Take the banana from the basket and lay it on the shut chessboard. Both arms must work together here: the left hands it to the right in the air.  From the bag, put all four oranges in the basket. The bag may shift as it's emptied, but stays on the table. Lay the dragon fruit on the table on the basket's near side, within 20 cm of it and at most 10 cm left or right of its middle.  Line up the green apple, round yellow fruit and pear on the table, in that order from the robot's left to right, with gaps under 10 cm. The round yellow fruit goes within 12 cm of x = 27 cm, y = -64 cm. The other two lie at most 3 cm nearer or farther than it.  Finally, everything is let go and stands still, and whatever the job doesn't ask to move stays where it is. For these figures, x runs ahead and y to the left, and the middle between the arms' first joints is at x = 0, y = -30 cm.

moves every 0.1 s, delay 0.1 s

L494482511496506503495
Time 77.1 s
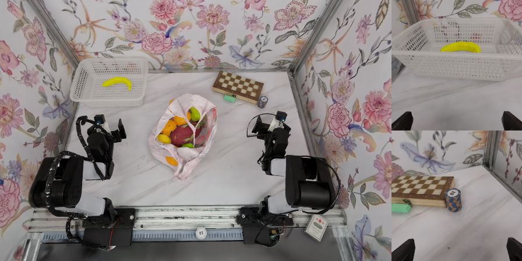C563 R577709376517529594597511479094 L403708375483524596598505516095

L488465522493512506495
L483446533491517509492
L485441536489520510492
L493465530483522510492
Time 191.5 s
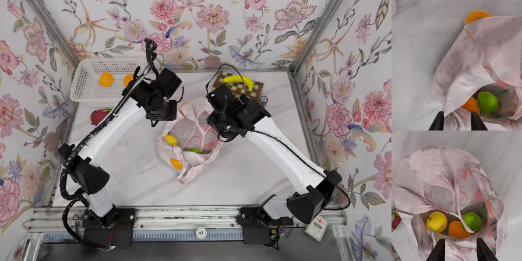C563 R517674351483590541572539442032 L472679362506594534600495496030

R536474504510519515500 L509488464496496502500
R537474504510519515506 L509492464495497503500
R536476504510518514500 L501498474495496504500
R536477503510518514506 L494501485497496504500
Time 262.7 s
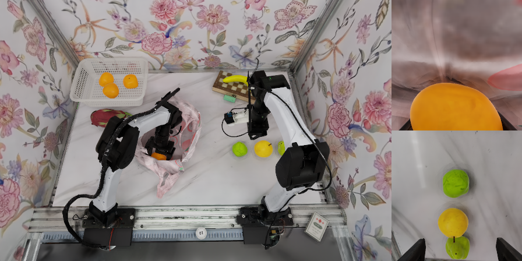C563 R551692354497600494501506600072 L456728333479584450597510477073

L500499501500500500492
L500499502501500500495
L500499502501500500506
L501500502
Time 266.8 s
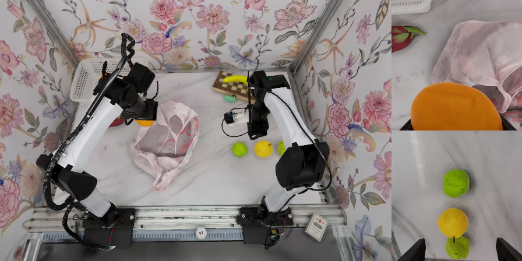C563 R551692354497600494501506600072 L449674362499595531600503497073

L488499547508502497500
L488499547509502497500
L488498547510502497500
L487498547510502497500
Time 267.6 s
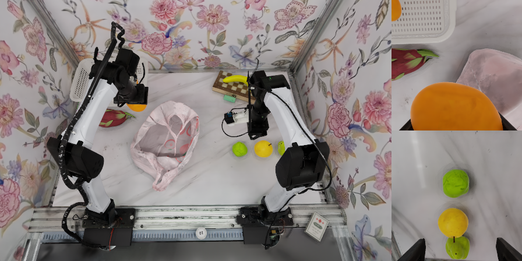C563 R551692354497600494501506600072 L438681382499595531600502499073

L485501548510502498500
L485501549511502498500
L484502548510501498500
L484502547510501499500
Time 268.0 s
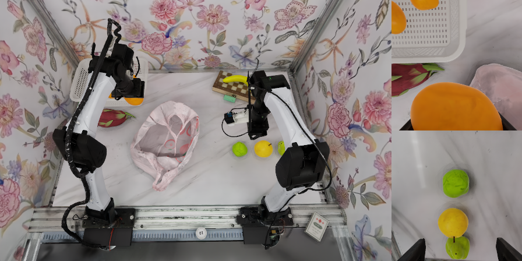C563 R551692354497600494501506600072 L433685392499595532600501500073

L483503547510501499500
L483505545510501499500
L482508544510501499500
L482509545510501499500
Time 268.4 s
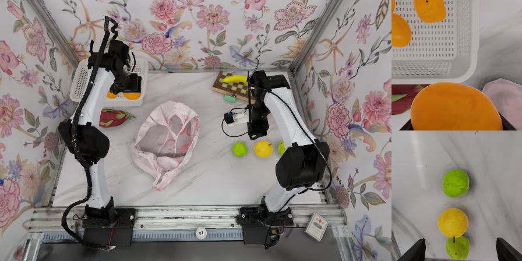C563 R551692354497600494501506600072 L428689401499594533600501501073

L483511544511501499500
L483512544511501499500
L483513542511501500500
L483514543511501500500
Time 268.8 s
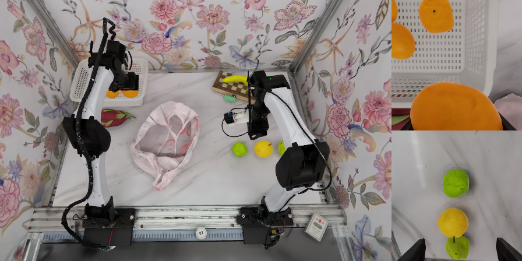C563 R551692354497600494501506600072 L423697409499594534600500502073

L484516542511501500500
L484517540511501500500
L486519537511501500500
L488521535510502500500
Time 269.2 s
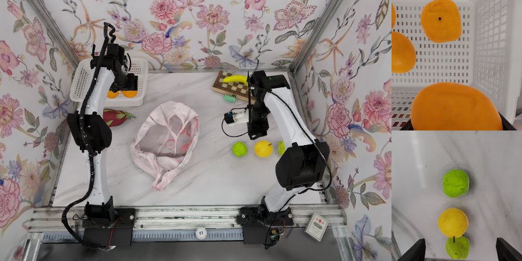C563 R551692354497600494501506600072 L420705415498594535600500503073

L491526530509502500500
L493530525507502500500
L493525520506501500500
L494519521507501500500
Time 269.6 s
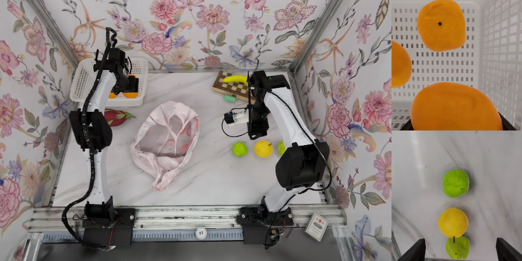C563 R551692354497600494501506600072 L419714418499594535600500503073

L494515521507501500500
L494514520507501500500
L493515518506501500500
L493512516506501500500
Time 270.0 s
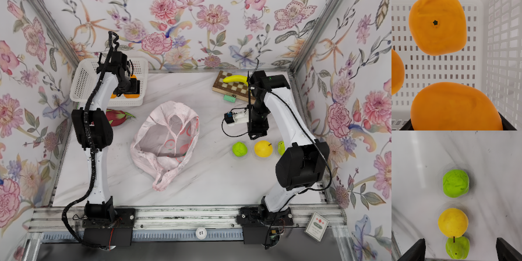C563 R551692354497600494501506600072 L419718420499594535600500503073

L493510516506501500500
L493509516507501500500
L493510516507501500500
L493512515506501500500
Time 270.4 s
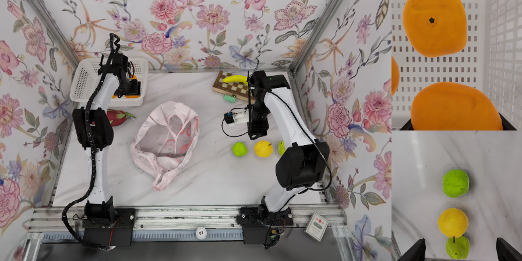C563 R551692354497600494501506600072 L419721420499593536600500503073

L493509515506501500500
L495507514506501500500
L495506513506501500500
L495505512505501500519
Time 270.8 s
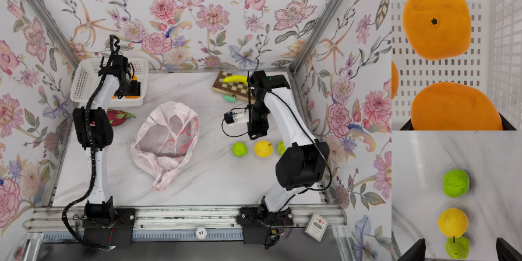C563 R551692354497600494501506600072 L419723421499593536600500503073

L495504512505501500519
L496503511505501500512
L497504510504502500500
L497503508503501500500
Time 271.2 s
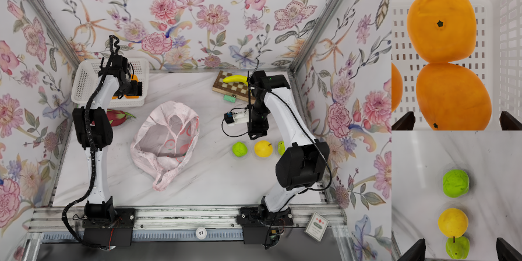C563 R551692354497600494501506600072 L418723422499593538600500502091

L497501507
L498498504
L499496503
L500496502
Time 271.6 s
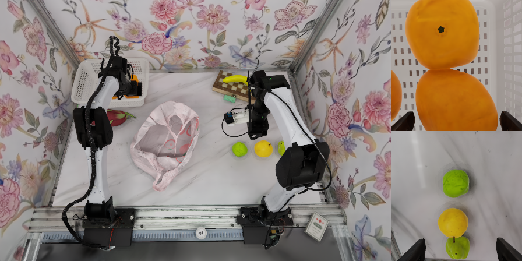C563 R551692354497600494501506600072 L417725424499592539600500502091

L500496501
L500496501
L500496501
L500496501
L500497501
L500497500
hold
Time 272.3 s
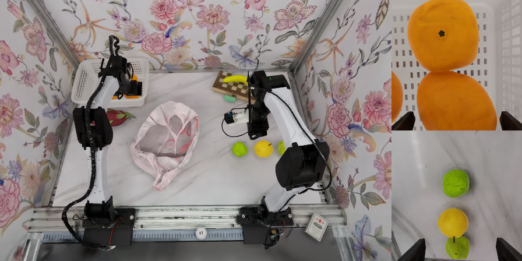C563 R551692354497600494501506600072 L417724424499592540600500502091

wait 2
L500481495
L500463492
L500447488
L500436484502500500500
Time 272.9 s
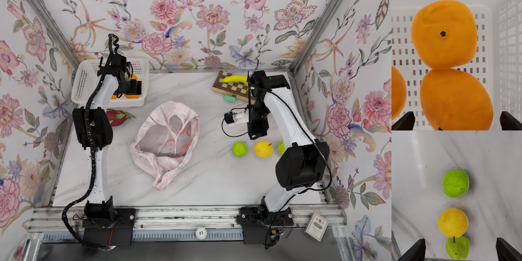C563 R551692354497600494501506600072 L417719424499592540600500502091

L500433477
L500429472503500500500
L500427471504500500500
L501428470504500500500
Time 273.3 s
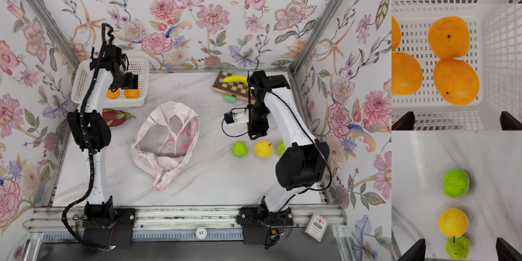C563 R551692354497600494501506600072 L417702418500591541600500502091

L501448477
L501469484
L501486488
L501492491
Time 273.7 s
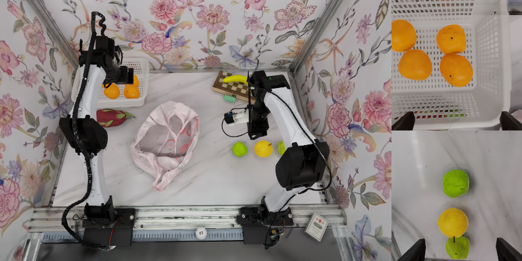C563 R551692354497600494501506600072 L417691415500590543600500502091

L502491493
L502490494
L502490495
L502491496
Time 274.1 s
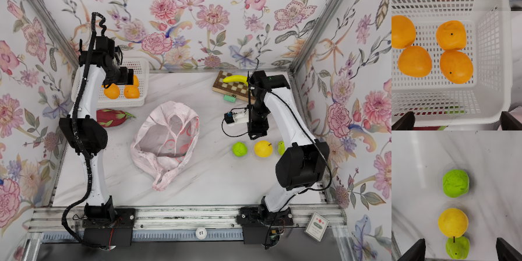C563 R551692354497600494501506600072 L417691414500591542600500502091

L502494497
L501499499
L501503500
L501505500
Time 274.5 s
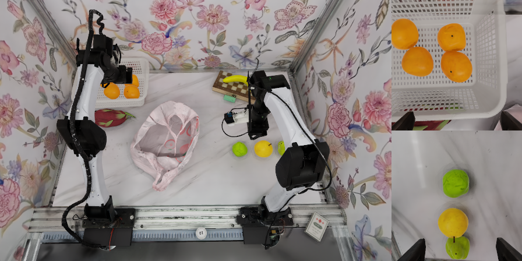C563 R551692354497600494501506600072 L417688413500590544600500502091

L500505500
L500504501
hold
L500500502
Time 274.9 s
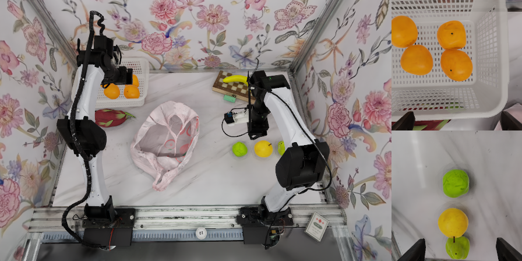C563 R551692354497600494501506600073 L417689413500590543600500502091

L500500502
L500500502
hold
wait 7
L500502501
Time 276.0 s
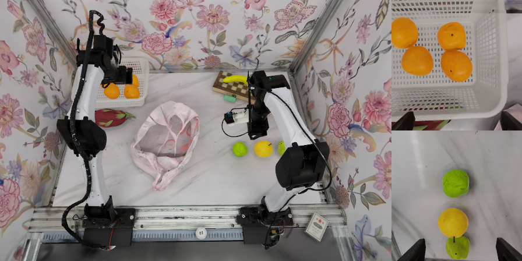C563 R551692354497600494501506600073 L417688413500590544600500502091

L500502501
L500502501
L500503500
L500504500
L500504500
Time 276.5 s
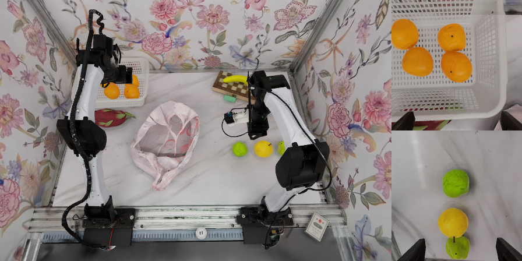C563 R551692354497600494501506600073 L417688413500590544600500502091

L500504500
L500504500
L500502500
hold
hold
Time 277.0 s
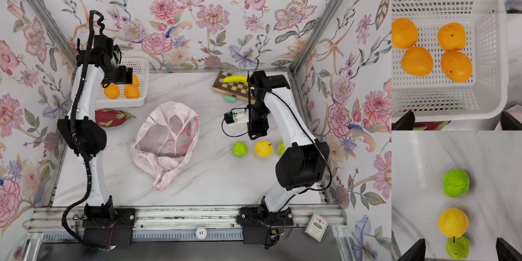C563 R551692354497600494501506600073 L417689413500590544600500502091

hold
hold
hold
hold
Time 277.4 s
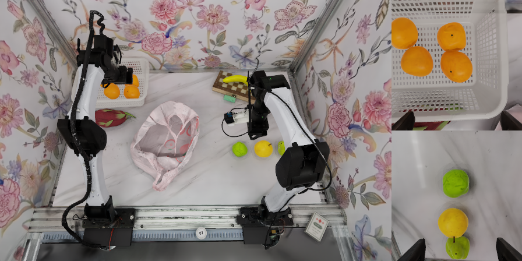C563 R551692354497600494501506600073 L417689413500590543600500502091

done
